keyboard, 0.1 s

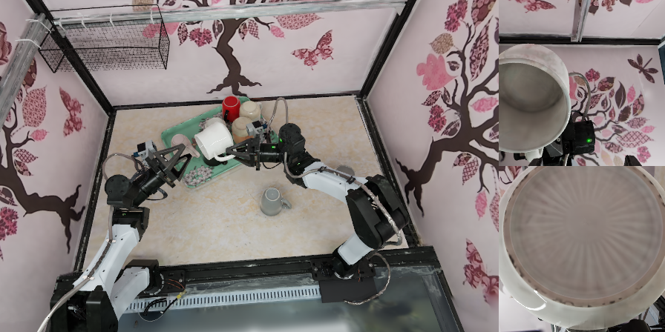R -67 688 438, -100 4 6, 3 100 -7, 13. L -196 645 407, 72 -13 68, -12 -99 -6, 46. Camera 956, -2 87 49, 100 2 0

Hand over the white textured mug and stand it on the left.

R> x13 L> r1 x1
